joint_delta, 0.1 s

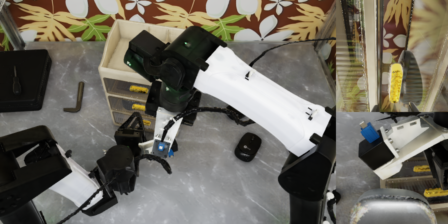R joints 54 110 120 -88 10 -114, 247 -1 233, 24 7 -97, 22 97 13, 55. L joints -56 99 19 77 -49 85, 301 85 138, 99 -12 -4, -5 -5 -100, 26. Camera -125 4 779, 57 0 -82, 0 -100 0

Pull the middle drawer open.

R500500500500500500495 L524479509440557522501
